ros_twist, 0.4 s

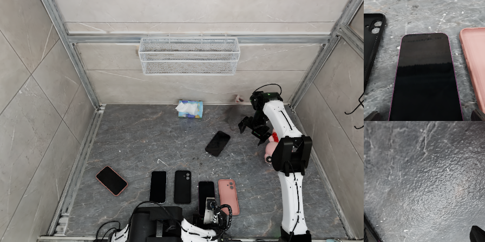R 466 -258 79, -6 6 -100, -70 -71 0, 91. L 142 -33 26, 87 -1 -50, -1 -100 1, 82. Camera -108 68 899, 63 1 -77, 1 -100 0

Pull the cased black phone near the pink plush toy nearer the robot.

right_twist: {linear: {x: 0.000, y: -0.001, z: 0.002}, angular: {x: 0.00, y: 0.00, z: 0.00}}
right_gripper: {position: 0.091}
left_twist: {linear: {x: -0.011, y: 0.001, z: 0.083}, angular: {x: 0.02, y: 0.01, z: -0.02}}
left_gripper: {position: 0.083}
